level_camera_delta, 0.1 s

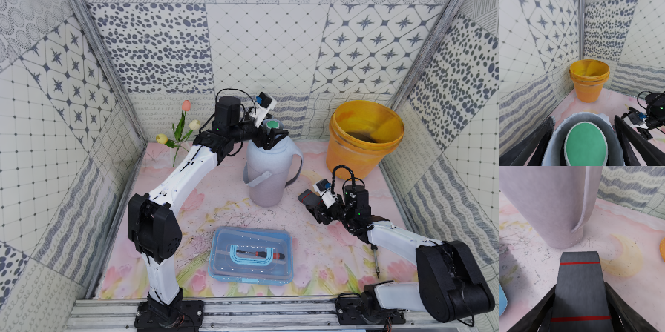R 242 789 470, -52 57 64, 77 0 63, 53. L 87 517 585, 85 23 47, 48 1 -88, 79. Camera 885, 0 77 63, 100 0 0

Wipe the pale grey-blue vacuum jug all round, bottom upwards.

R500500500500500500488 L507499483498533499485
